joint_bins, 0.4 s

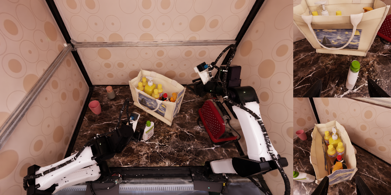R joints 13 79 104 -56 -25 -17, 350 -181 412, 69 54 -48, 62 -78 2, 46. L joints -63 46 44 -27 -30 -14, 206 104 251, 80 -43 -43, -48 -88 -2, 77. Camera -129 60 881, 64 -1 -77, -1 -100 0

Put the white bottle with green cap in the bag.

89 105 122 110 103 115 127 101 162 110 166 94 107 208
